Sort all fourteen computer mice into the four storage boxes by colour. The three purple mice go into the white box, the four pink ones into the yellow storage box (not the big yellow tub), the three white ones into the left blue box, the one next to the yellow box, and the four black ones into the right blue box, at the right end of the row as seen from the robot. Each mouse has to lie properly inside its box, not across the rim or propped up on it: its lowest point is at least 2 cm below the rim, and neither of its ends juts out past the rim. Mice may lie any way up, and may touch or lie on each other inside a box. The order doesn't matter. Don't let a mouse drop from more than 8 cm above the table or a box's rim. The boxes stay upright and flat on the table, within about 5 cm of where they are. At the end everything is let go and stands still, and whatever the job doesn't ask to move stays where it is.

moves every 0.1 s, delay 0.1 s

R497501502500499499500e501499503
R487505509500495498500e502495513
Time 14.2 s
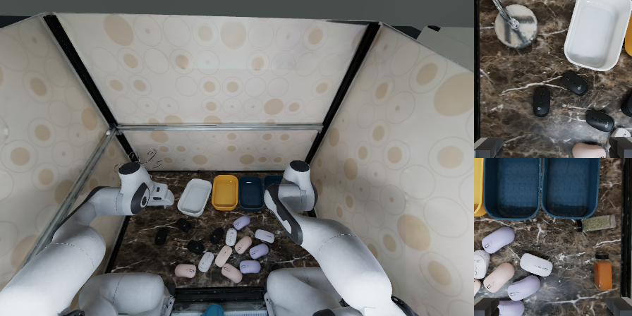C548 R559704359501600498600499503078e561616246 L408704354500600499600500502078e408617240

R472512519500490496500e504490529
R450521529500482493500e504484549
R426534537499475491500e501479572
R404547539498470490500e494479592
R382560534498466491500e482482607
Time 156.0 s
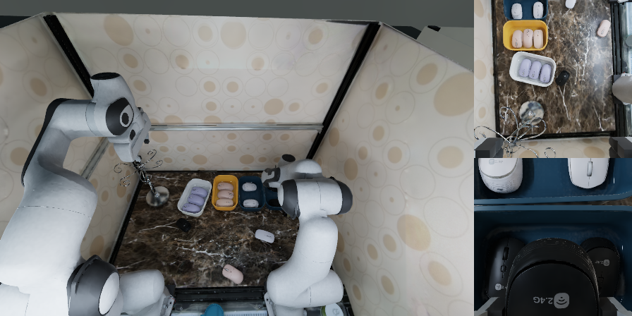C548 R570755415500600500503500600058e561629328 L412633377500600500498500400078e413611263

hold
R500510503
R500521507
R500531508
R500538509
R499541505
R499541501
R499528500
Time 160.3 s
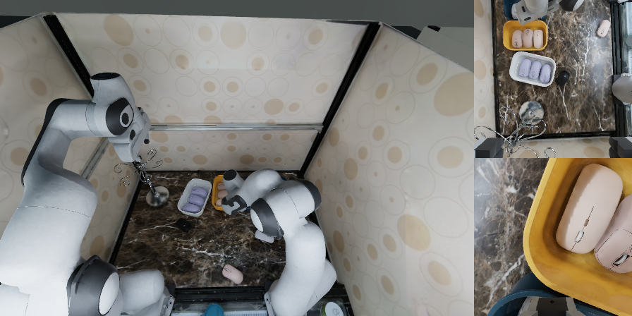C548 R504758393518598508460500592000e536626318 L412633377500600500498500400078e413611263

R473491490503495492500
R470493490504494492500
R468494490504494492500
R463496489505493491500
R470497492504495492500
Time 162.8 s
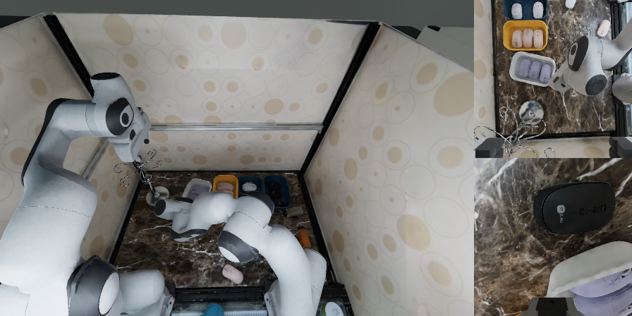C548 R438757369529591531424502565000e508639309 L412633377500600500498500400078e413611263

R484508504508498496500
R486506505508499496500
R488504505507499496500
R489502505507499496500
R490502505507499496500
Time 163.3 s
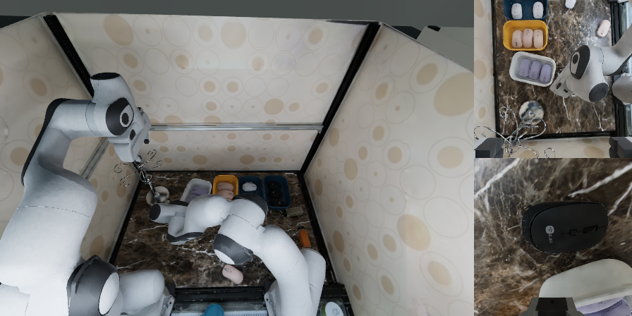C548 R434760368529590533422502563000e504642309 L412633377500600500498500400078e413611263

R490502505507499496500
R492502505507499497500
R494501506507499497500
R497500507507500497500
R498499507507500497500
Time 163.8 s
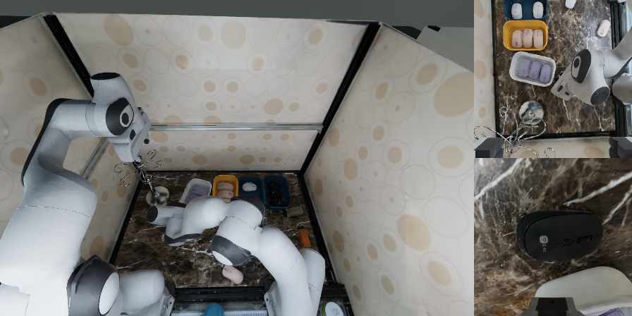C548 R431761368529589534421502561000e503644309 L412633377500600500498500400078e413611263

R498499507507501497500
R498499507506501497500
R498499506505501498500
R498500504504500499500
R500500503
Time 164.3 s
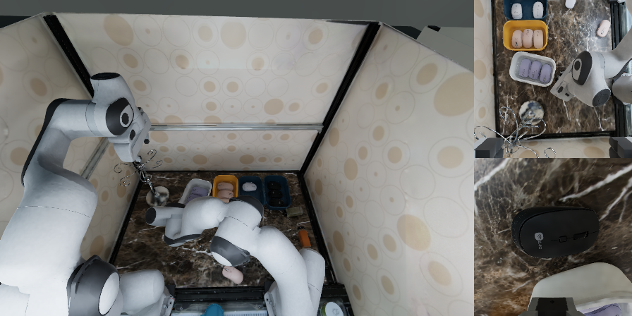C548 R431761369531587538421500562000e502645308 L412633377500600500498500400078e413611263

R501500502
hold
hold
hold
R501509504
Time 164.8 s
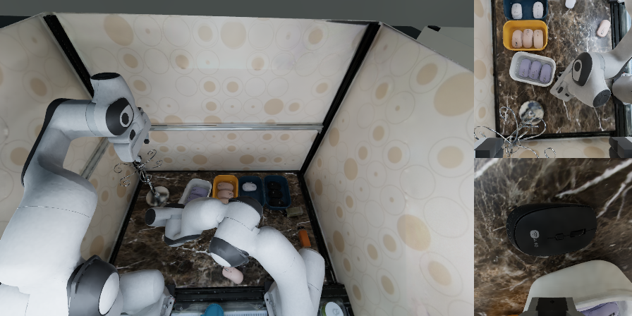C548 R431761370531586540422500562000e501646309 L412633377500600500498500400078e413611263

R502520508
R501529510
R500536510
R498539507
R498539503
R498528501
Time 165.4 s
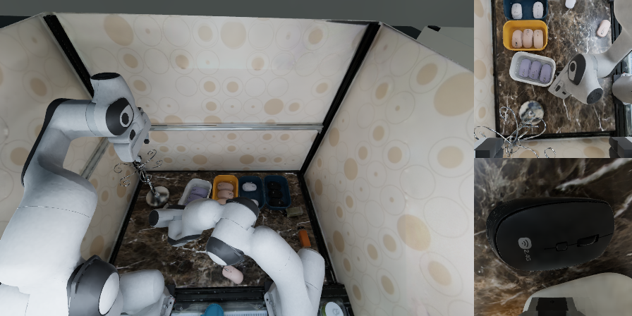C548 R432772372533586540422501562000e498651310 L412633377500600500498500400078e413611263

R498516500
R493506493
R487499485
R482498477
R479499472
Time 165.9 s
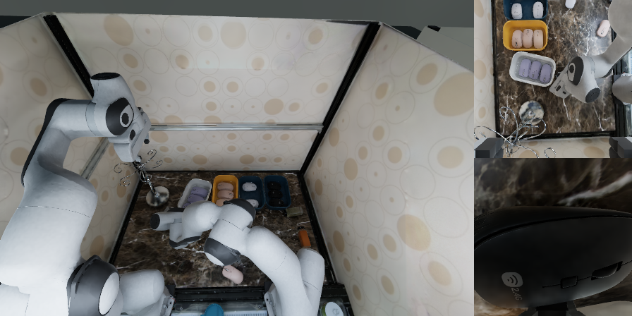C548 R430776369532586540421500562000e496654310 L412633377500600500498500400078e413611263

R478500471
R479500471
R479501473
R479502473497502500500
R487483483497502500500
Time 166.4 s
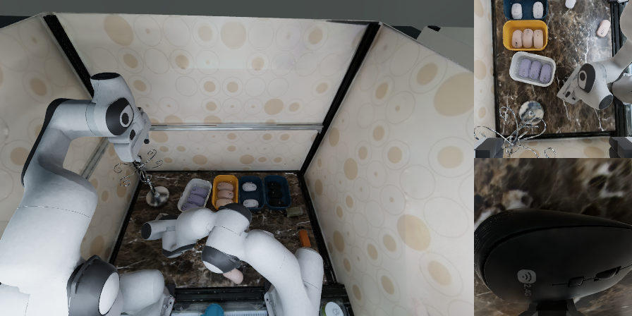C548 R423775359531585542420499560000e494654306 L412633377500600500498500400078e413611263

R495463492497502500500
R499463496495511503540
R503467494492518505540
R503476490490524507540
R503484488489527508540
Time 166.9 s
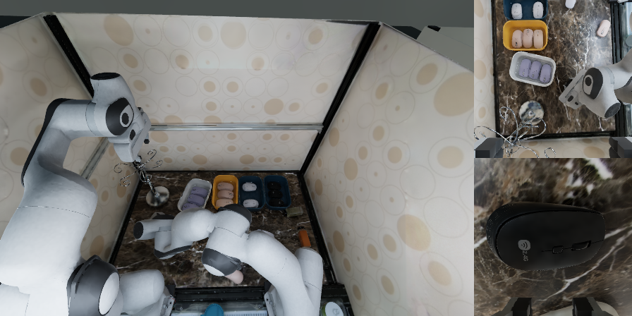C548 R420766358533586538428497569045e494653305 L412633377500600500498500400078e413611263

R502489487489528508532
R501491486490528509520
R500491487490528509500
R499491486491528510500
R499491487491528510500
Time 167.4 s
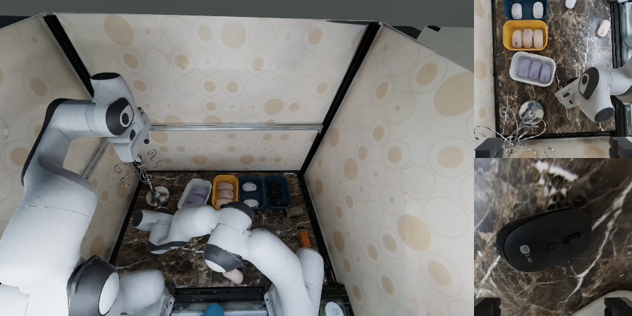C548 R420764356534592521455497589076e496652307 L412633377500600500498500400078e413611263

R499490487492528511500
R499490488493528511500
R499489488493528512500
R498490488494528513500
R499490487495528513500
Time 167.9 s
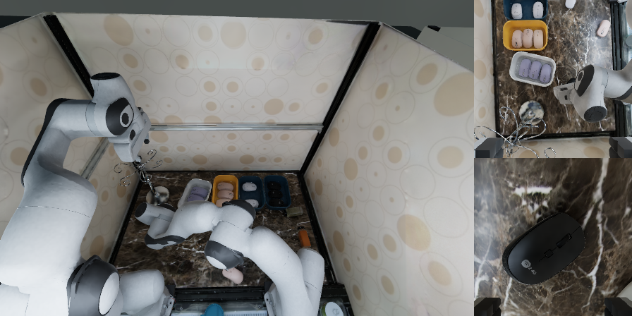C548 R419764354529595507487496599076e497651308 L412633377500600500498500400078e413611263

R501491486496528513500
R503491485496528513500
R503490485497528513500
R504489486498528513500
R505489487499528512500
